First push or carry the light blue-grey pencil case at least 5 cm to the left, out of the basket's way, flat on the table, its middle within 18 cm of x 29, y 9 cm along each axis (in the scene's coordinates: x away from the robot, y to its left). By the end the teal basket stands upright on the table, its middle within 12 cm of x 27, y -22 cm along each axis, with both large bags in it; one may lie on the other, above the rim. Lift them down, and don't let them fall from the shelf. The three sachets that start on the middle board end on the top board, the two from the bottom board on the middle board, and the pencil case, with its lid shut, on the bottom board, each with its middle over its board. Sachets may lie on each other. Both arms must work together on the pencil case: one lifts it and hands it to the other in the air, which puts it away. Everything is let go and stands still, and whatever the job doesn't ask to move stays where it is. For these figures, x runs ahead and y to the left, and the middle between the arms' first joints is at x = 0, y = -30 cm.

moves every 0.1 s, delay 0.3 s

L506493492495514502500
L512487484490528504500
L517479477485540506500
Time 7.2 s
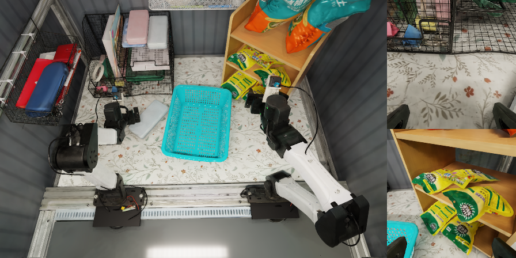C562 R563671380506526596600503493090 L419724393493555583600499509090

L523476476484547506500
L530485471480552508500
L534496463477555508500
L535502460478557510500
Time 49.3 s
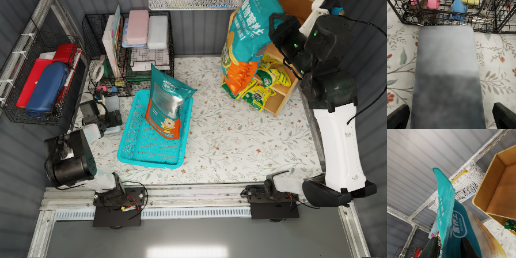C562 R546600381467509594563576515023 L400724384489572568599500516089

R451417459520480535490
R452417470518484536490
R454416476517487538490
R456414477515488540490
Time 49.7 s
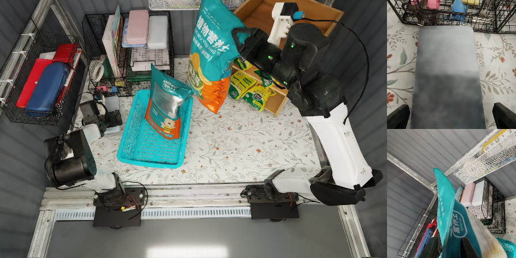C562 R522601370441509580557576533023 L400724384489572568599500516089

R464417477514489542490
R470419477513490543490
R487429479513493544490
R499438483511496543490
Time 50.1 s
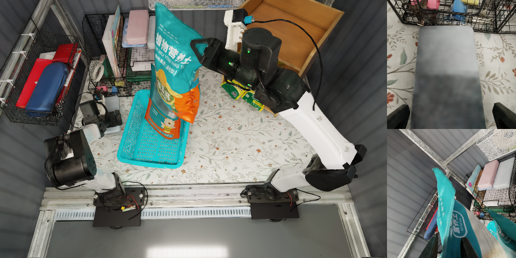C562 R493608367426512566551574544023 L400724384489572568599500516089

R512446486510499543490
R523444484511500543490
R530434482512501545490
R533422480514502548490
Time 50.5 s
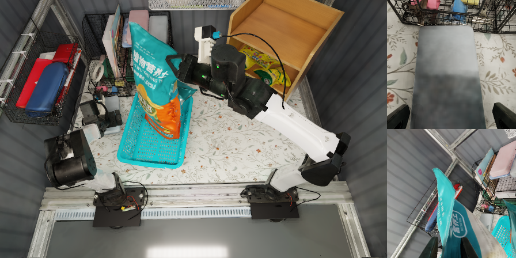C562 R480625367422515561549574546023 L400724384489572568599500516089

R532414482516502550490
R530414484516503551490
R528409488514503547490
R526404491511503544490
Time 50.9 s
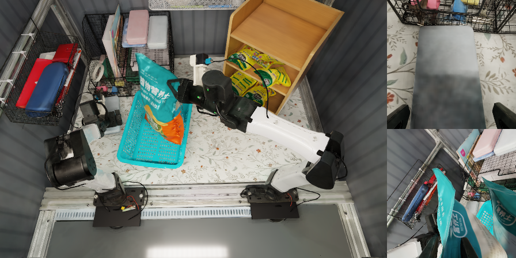C562 R480644366422519560552572545023 L400724384489572568599500516089

R526400493509503541490
R526397492509503541490
R526397492509503541490
R526397493509503541490
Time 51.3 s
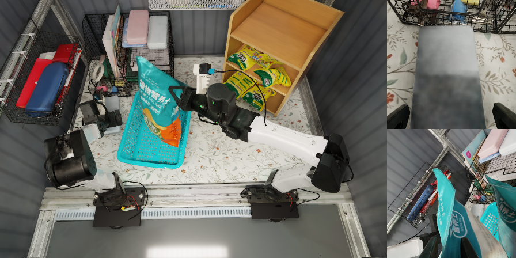C562 R480648364421510560546574549023 L400724384489572568599500516089

R525398492509503540490
R523402492509502539490
R518411492509500536490
R512425492507498532490
R507442494506497526490
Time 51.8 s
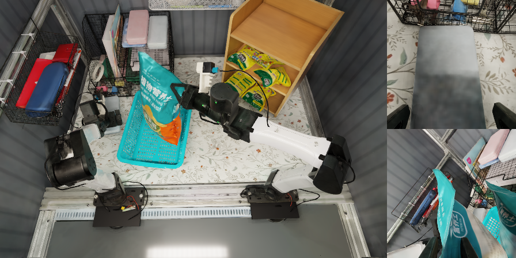C562 R484641364423503564543576548023 L400724384489572568599500516089

R504458495504497521490
R502470496504497516490
R501477497504498512490
R501482498504498509490
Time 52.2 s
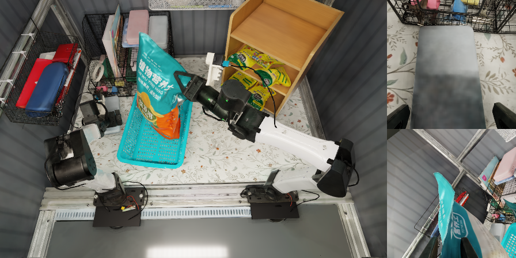C562 R486629364424489564531580551023 L400724384489572568599500516089

R501485499504499507490
R501488500503500505490
R501490500503501504490
R502490501503501504490
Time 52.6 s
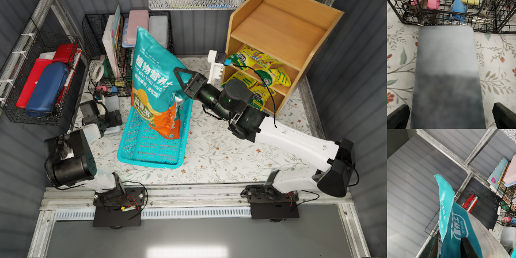C562 R486625363424483563524582552023 L400724384489572568599500516089

R502490501503501504490
R502490501503501504490
R502490501503501504490
R502490500503501504490
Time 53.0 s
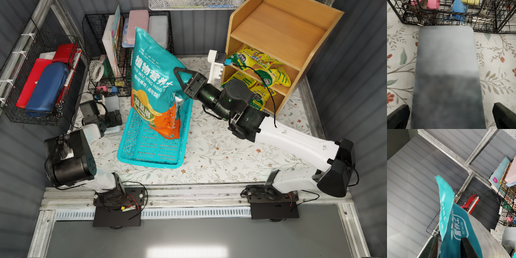C562 R486625363424483562523582552023 L400724384489572568599500516089

R502490500503501504490
R502489500504501504490
R502489499504500505490
R502488499504500505490
R503487499504500505490
R503487498504500505490
R503487498504500505490
R503487498504500505490
R503487498504500505490
R496501493503501503490
R489516489501501500490
R487535487500502499490
R484552486499501497490
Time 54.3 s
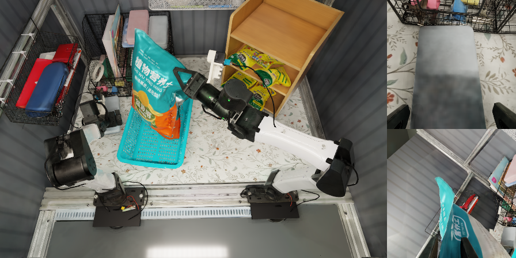C562 R486625363424483562524582552023 L400724384489572568599500516089

R488563491
R493563497
R500556500502502503490
R503546499504501506490
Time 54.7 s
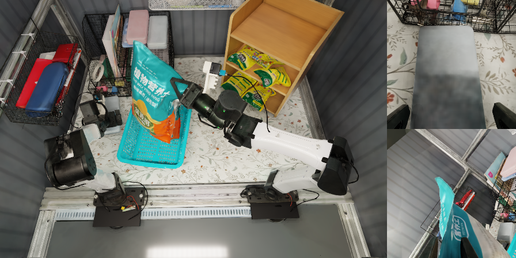C562 R481639359423487563528582550023 L400724384489572568599500516089

R504534496505500509490
R504526495506500511490
R504516494506499511490
R505512495506500510490
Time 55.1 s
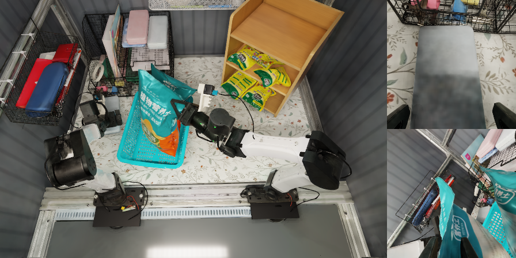C562 R481662360424495565534581547023 L400724384489572568599500516089

R506509495505500509490
R505510494505500508490
R506514495504500506490
R506518495504500505490
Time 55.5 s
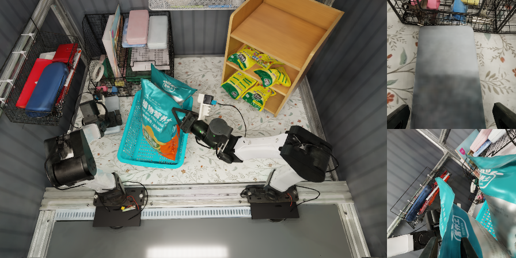C562 R480673360424491564531582549023 L400724384489572568599500516089

R506514496503500503490
R506511496
R505509496501500499538
R505509497501500499538
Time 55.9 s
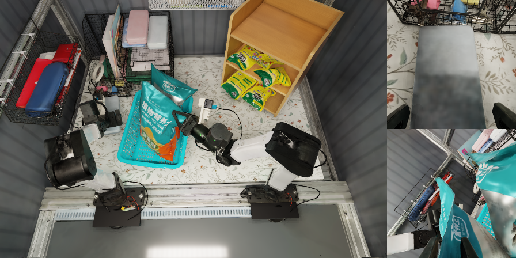C562 R480676359424484563525582551023 L400724384489572568599500516089

R504512497500500497529
R499534498496500488500
R495544498494499483500
R494545499493499483500
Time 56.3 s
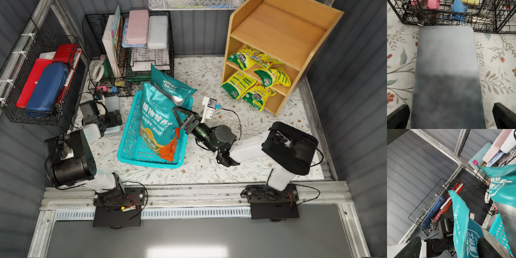C562 R483667359428469563514582556060 L400724384489572568599500516089

R493543500494499483500
R492539500494499484500
R491535500494499486500
R491531500494499488500
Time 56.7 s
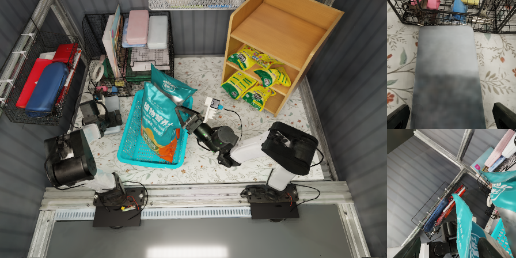C562 R484668359429470564515582556060 L400724384489572568599500516089

R492525500495499490500
R494521500496499492500
R496517501497500494500
R497513501497500495500
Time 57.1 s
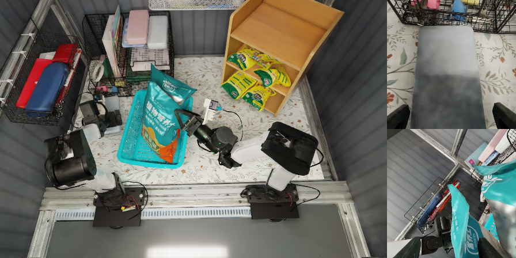C562 R483673359426477564521582554060 L400724384489572568599500516089

R498511501498500496500
R499507501
R500503501
R500502501
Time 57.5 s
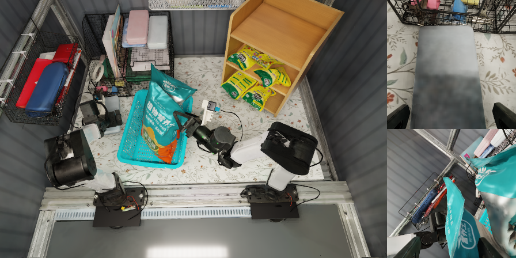C562 R482676359425481564524582552060 L400724384489572568599500516089

hold
hold
hold
R511500491
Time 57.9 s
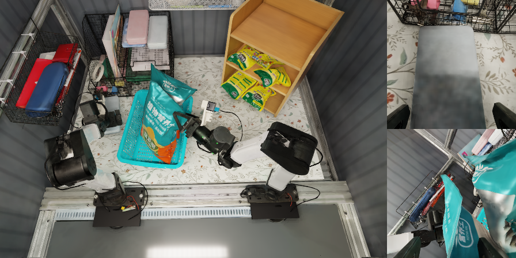C562 R482677359425483564525582552060 L400724384489572568599500516089

R522498481
R533494472
R539478469502501505500
R544469475505505505500
R547471480506508501500
R548477496508514489500
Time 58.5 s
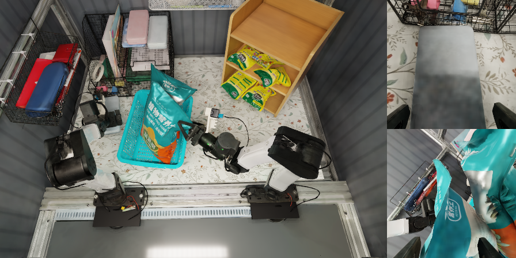C562 R489682350422490562529581550060 L400724384489572568599500516089

R547483509509520479500
R545491520510524470500
R542498526509526464500
R542498530510527461500
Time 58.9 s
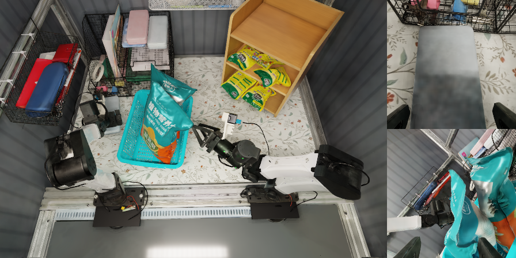C562 R503673344426487566535576555060 L400724384489572568599500516089

R545495529511528462500
R547491528512528463500
R549486527513527464500
R550481527513527465500
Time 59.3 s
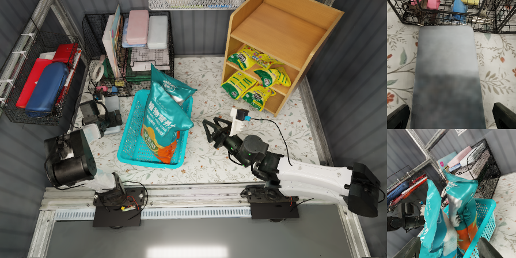C562 R513673350438502579567555551060 L400724384489572568599500516089

R550477527513526466500
R548477527510525466500
R546479528508525465500
R542482528504524465500
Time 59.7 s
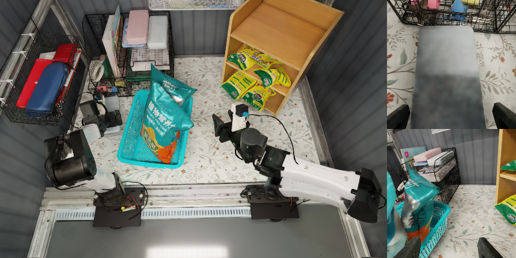C562 R524674358461514591591517537060 L400724384489572568599500516089

R538486528501523465500
R535487527497521467500
R533487527495521468500
R531488526493520470500
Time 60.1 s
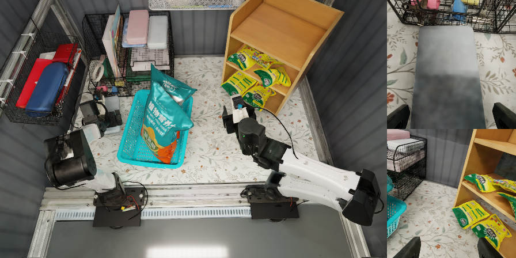C562 R536674367490522597595473516060 L400724384489572568599500516089

R529490525492520470500
R529493524491520470500
R529493524491520470500
R529492524491521470495
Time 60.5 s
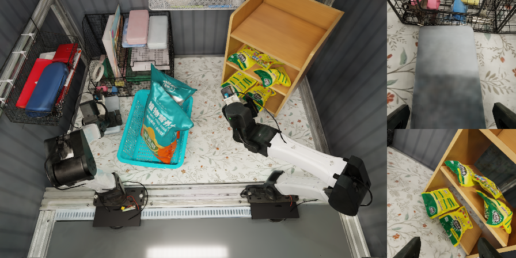C562 R542676376516533593580440508060 L400724384489572568599500516089

R528490524491521470495
R528490523491521469495
R529490522491520468500
R530490521491520467500
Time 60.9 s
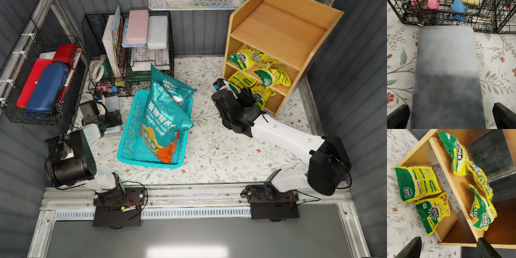C562 R547680384538538584559420509057 L400724384489572568599500516089

R529489521491520466500
R523484512497515476500
R518481503503510486500
R514477496507505493500
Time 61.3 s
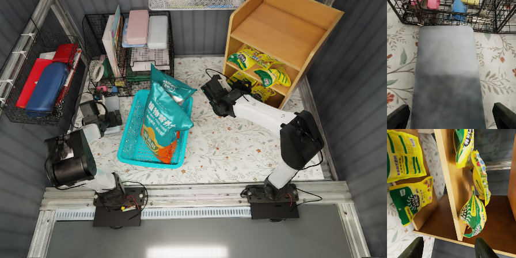C562 R552684393563534570532407517054 L400724384489572568599500516089

R510475499510504497500
R509476500510504499500
R508477500510504500500
R507479500509503500500
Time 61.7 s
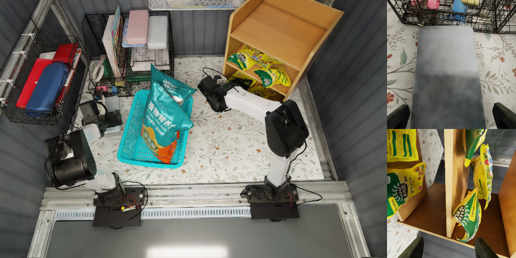C562 R555685395573528563517404524054 L400724384489572568599500516089

R505482500508502501500
R502486501506501502500
R500493501504501502500
R499500502
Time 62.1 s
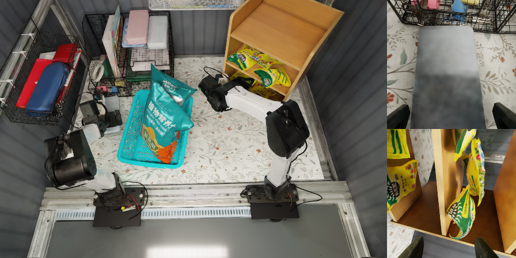C562 R557681394575524562516403518054 L400724384489572568599500516089

R499503501
R499505501
R499505501
R499505500
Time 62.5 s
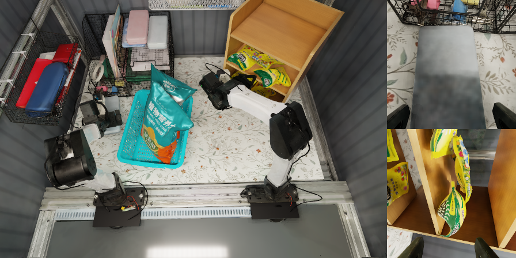C562 R557678395575522563518402513054 L400724384489572568599500516089

R499505501
R499505501
R499505501
R499504501
R499503500
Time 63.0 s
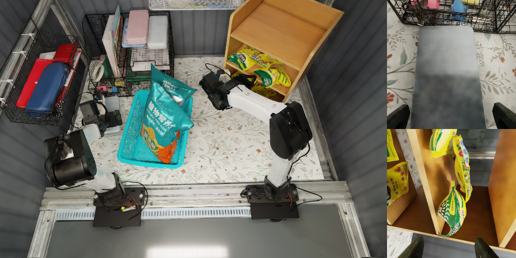C562 R557678394575522563518402513054 L400724384489572568599500516089

R500502500
hold
hold
hold
